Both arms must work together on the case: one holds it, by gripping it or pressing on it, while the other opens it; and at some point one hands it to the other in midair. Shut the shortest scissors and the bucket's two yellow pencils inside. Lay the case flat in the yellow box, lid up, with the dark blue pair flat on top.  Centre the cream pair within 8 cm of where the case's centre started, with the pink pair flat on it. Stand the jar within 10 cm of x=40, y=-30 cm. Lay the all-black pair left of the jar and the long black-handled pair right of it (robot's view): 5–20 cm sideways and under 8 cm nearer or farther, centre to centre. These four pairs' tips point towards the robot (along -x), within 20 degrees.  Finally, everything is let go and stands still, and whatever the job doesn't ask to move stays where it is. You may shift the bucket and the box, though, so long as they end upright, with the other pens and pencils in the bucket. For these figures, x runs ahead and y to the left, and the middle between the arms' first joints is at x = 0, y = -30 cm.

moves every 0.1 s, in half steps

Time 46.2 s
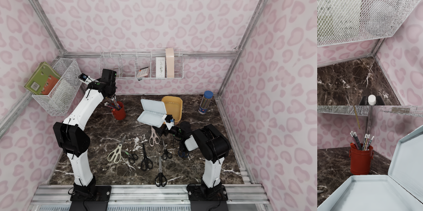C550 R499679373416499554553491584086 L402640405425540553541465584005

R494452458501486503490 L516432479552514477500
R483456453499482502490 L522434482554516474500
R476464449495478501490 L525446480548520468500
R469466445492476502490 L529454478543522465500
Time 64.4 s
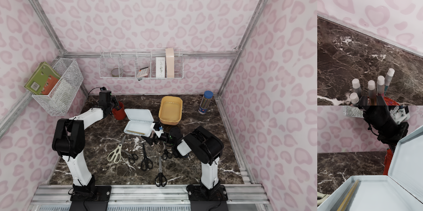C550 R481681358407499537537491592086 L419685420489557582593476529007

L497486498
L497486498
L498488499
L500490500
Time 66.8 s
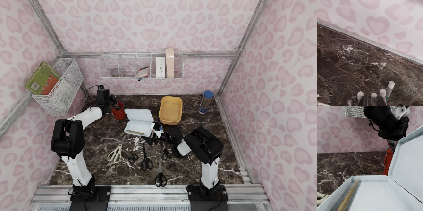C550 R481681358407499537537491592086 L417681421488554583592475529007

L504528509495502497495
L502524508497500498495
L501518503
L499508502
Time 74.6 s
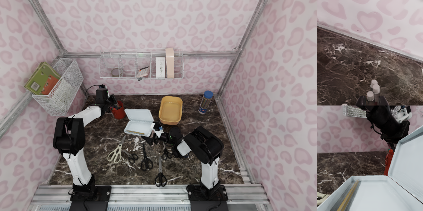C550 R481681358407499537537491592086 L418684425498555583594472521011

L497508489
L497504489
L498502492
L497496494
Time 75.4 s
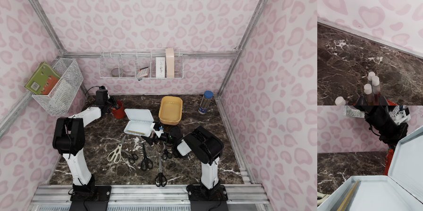C550 R481681358407499537537491592086 L417686423498557582594472522011

L500494500
L500494500
L502496501
L502496501
L501496503
L501496503
L501496503
L502496501
L502498501
L501496503
L501498503
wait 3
L502496501
L500496504
L499494506
L498492508
L496490511
L496490511
L497492510
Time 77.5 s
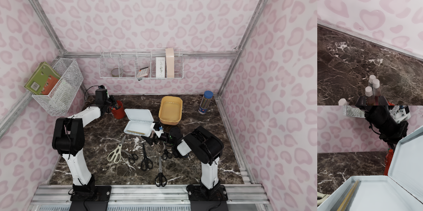C550 R481681358407499537537491592086 L417684424497556583594472522011

L500498507
L501500505
L501502505
L501506503
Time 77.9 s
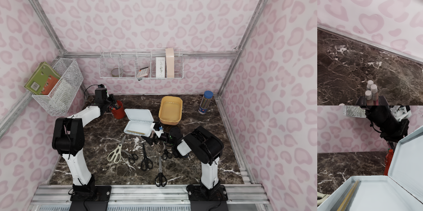C550 R481681358407499537537491592086 L417683424497555584594472522011

L500512500
L500514500
L500512500
L499512502
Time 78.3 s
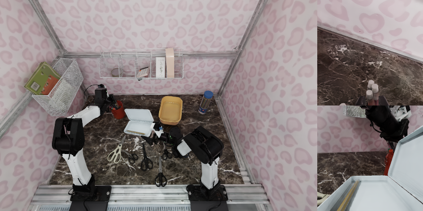C550 R481681358407499537537491592086 L417683424497555583594472522011

L500512504
L499512506
L499514506
L498512503
L499510502
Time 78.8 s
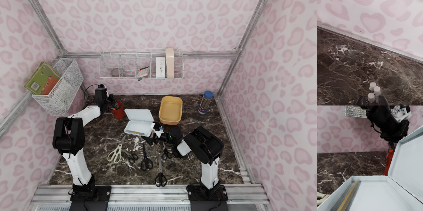C550 R481681358407499537537491592086 L416684425497556583594473522011

L499508502
L501508503
L501508503
L499508502
L500506500
L498506499
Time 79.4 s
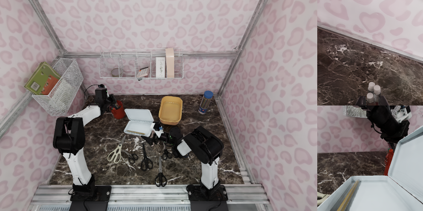C550 R481681358407499537537491592086 L416684425497556583594472522011

L498504499
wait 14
L501502498500500500495
L501504498500500500495
L500502500500500500495
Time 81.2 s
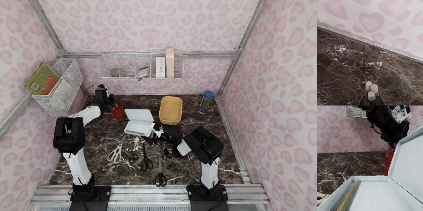C550 R481681358407499537537491592086 L416684425498555583594472521006

L498502499497498501495
L500500500497498501495
L498502499497498501495
L498502499497498501495
L498502499497500501505
hold
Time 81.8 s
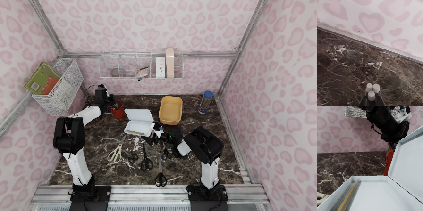C550 R481681358407499537537491592086 L416684425498555583594472521005

hold
hold
hold
hold
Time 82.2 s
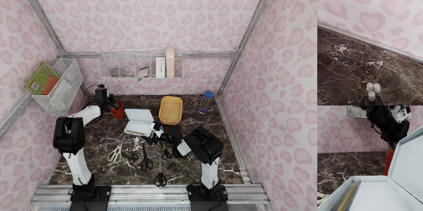C550 R481681358407499537537491592086 L416684425497556583594472522005

hold
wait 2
L499496502503502499500
L495490504503506499500
L492476507506512497500
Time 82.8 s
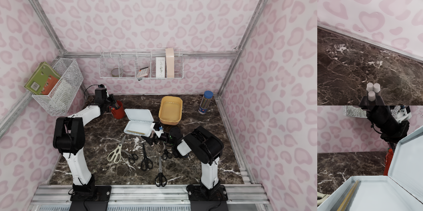C550 R481681358407499537537491592086 L416684425498556583594472521005

L490464510511518497500
L495446509519526499500
L502426508528532504500
L512414507532532505500
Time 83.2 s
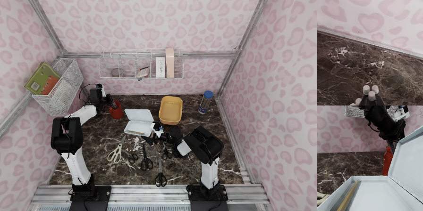C550 R481681358407499537537491592086 L412683426505555583595472512005

L518404506536530505500
L521410503533524503500
L520412502530516501500
L518414501528512500500
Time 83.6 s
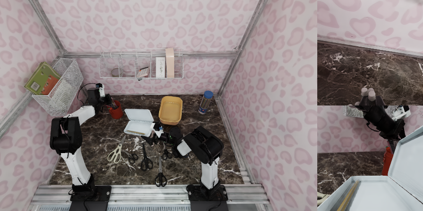C550 R481681358407499537537491592086 L413682426511552585597474503005

L515416502527508497500
L515418502527508497500
L514418499525506496500
L512424503523506497500
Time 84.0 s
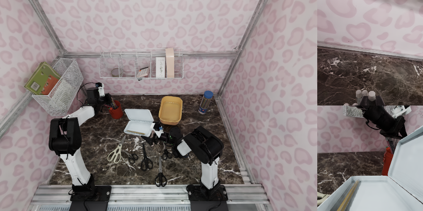C550 R481681358407499537537491592086 L414678426514547587596474499005

L510440503517504498500
L505470503510502499500
L503498502
L502512501
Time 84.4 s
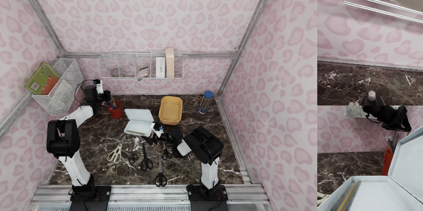C550 R481681358407499537537491592086 L415670427515540590596473496005

L501514498
L501514498
L501514498
L500512500
L500510500
L500510500
L500510500
L500510500
L498510499
L498510499
L497510501
L500510500
L500508500
L500508500
L499506502
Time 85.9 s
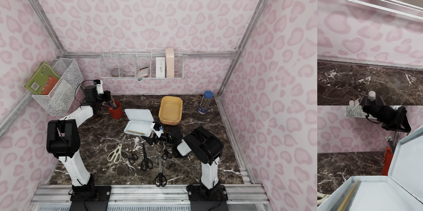C550 R481681358407499537537491592086 L415671427515541590596473496005

L499506502
L499506502
L499504502
hold
hold
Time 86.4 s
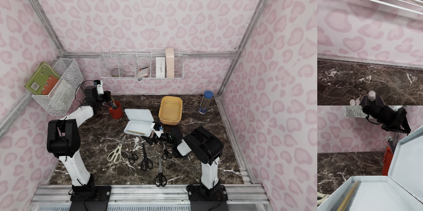C550 R481681358407499537537491592086 L414672427515542590596473497005

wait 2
L497482505
L493468508503500502500
L498436503516500509500
L503404499528500516500
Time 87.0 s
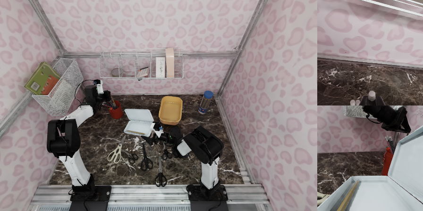C550 R481681358407499537537491592086 L414671427514542589596474497005

L511380485539500525500
L518354473549502531500
L525330468550502529500
L519352479543502522500
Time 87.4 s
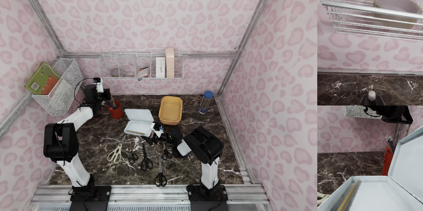C550 R481681358407499537537491592086 L416660424511532594599485494005

L511354481537500519500
L504372486526500515500
L503370488519500511500
L504382489517502507500
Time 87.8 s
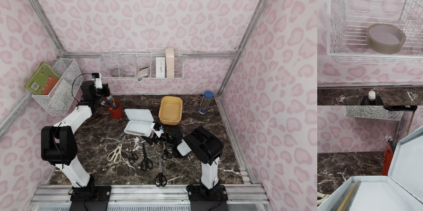C550 R481681358407499537537491592086 L417651424509526596599490493005

L505402484516502505500
L506432482513502505500
L506446485510502506500
L506448485511502504500
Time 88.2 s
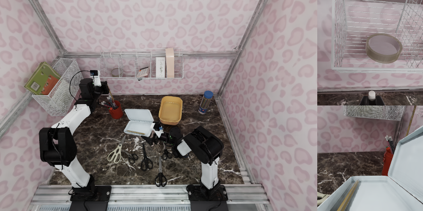C550 R481681358407499537537491592086 L417645424509524597599491493005

L505446487511502504500
L505446487511502504500
L503456490510502503500
L502470497506500501500
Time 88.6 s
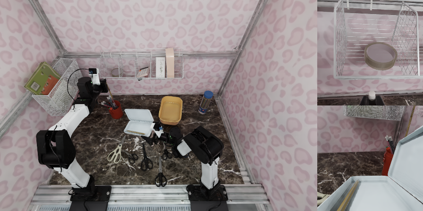C550 R481681358407499537537491592086 L417640422509520598599492492005

L502492501
L501506503
L499510502
L499510502
L499510502
L499510502
L499510502
L499508502
L499508502
L499508502
L499508502
L499506502
L499506502
L499506502
L499506502
L499506502
R488496505501496503490 L500488493493500492500
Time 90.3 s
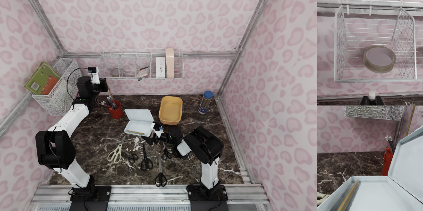C550 R481681358407498537537491592086 L417638422509519598599493492005

R474494508500490504490 L500470484487500483500
R465492512501486505490 L501442470478500474500
R461490512499484506490 L503416458476500465500
R474494506497488505490 L505434459479500472500
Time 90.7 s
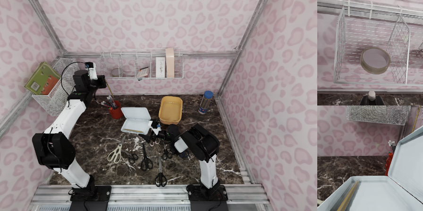C550 R476679361405495532532489594086 L418629420511526596598482494005

R465494505496486507490 L503446446474498469500
R455496506497482510490 L501456438467498465500
R442492513497478512490 L502450429463496460500
R437488510499476513490 L501446422464494458500
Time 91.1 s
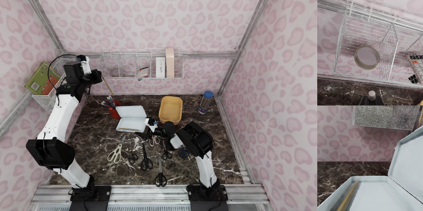C550 R469679364403491524525491596086 L418618413514535593594466499005

R444486505499478513490 L503474419458492457500
R452486503497480512490 L505504415452492456500
R458490501497482512490 L506528413447492456500
R460492502497482510490 L504542412447490456500
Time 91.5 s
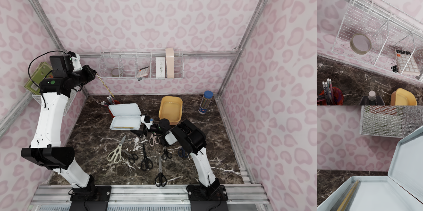C550 R463677366402485516518491598086 L418611402517544588587451507005

R471494497496488507490 L506552409446488457500
R482498494495492504490 L508554403449488457500
R491500492496496502490 L507546396452486459500
R492502493 L507534388458484460500
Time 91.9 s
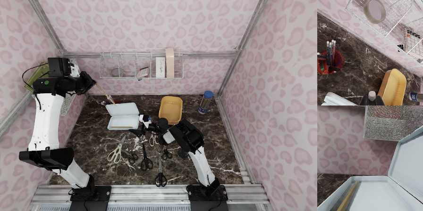C550 R460676366402483512513491599086 L418619390522563575574439529005

R493504496 L508516410470488471500
R493504496 L511524414470488471500
R495504497 L509534417469486470500
R496502500 L505552415462484466500
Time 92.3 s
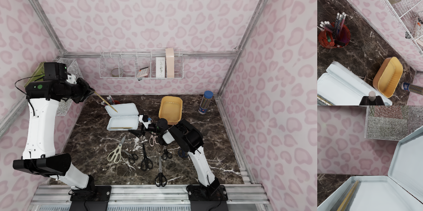C550 R459676365402482511512492599086 L419624378525570566563436544005

L506556413460482465500
L509560420460480465500
L512564424459480467500
L511570433459478467500
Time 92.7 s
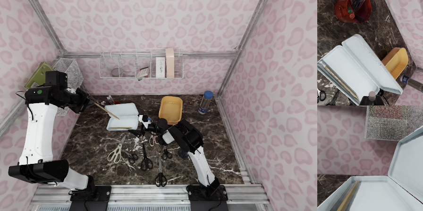C550 R459676365402482511512492599086 L419634368530579554549439563005

L510574439460476470500
L509580445460476470500
L508580449460476473500
L506552462471482479500
